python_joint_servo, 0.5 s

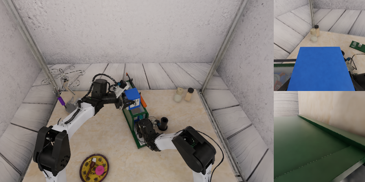R joints 37 115 53 30 15 98, 426 -37 47, 81 29 -50, -47 -18 -86, 0. L joints -19 112 93 -8 47 21, 468 13 250, 34 -89 -31, -94 -34 -3, 70. Camera -75 5 863, 69 -4 -72, -4 -100 2
right.servo_j([0.652, 2.005, 0.931, 0.520, 0.263, 1.715])
right.gripper.move(0.000)
left.servo_j([-0.340, 1.962, 1.629, -0.138, 0.814, 0.375])
left.gripper.move(0.070)

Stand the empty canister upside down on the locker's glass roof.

right.servo_j([0.644, 2.018, 0.966, 0.547, 0.253, 1.716])
left.servo_j([-0.342, 1.983, 1.621, -0.135, 0.812, 0.373])
left.gripper.move(0.029)
